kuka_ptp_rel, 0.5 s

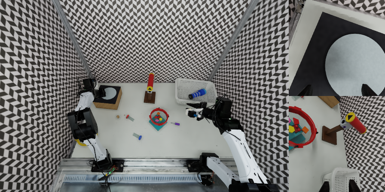R joints -3 53 52 -33 -43 -85, 278 -200 271, 64 65 -42, 61 -9 79, 27. L joints 17 106 85 -30 11 0, 483 421 147, 64 -1 -77, 18 -97 16, 67. Camera -118 68 881, 62 0 -79, 0 -100 0

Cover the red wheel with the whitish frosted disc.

R: GRIP(27.1)
L: PTP_REL {A1 -0.08, A2 -0.07, A3 -0.34, A4 0.56, A5 -0.26, A6 -0.17}
L: GRIP(67.3)
